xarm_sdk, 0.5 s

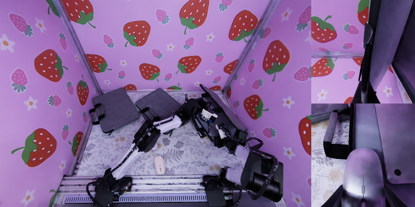R 272 -341 44, 71 25 -66, 31 -95 -2, 58. L 408 -289 227, 44 -90 -4, -3 4 -100, 6. Camera -123 63 879, 64 0 -77, -1 -100 -1
right.set_servo_cartesian([271.7, -340.8, 44.5, -177.9, -48.6, 16.4])
right.set_gripper_position(523)
left.set_servo_cartesian([408.2, -289.3, 227.4, -92.5, -0.4, -153.8])
left.set_gripper_position(52)

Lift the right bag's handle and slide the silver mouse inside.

right.set_servo_cartesian([273.6, -342.6, 46.4, -179.8, -49.2, 17.8])
right.set_gripper_position(466)
left.set_servo_cartesian([408.2, -289.0, 227.1, -92.5, -0.5, -153.8])
left.set_gripper_position(0)
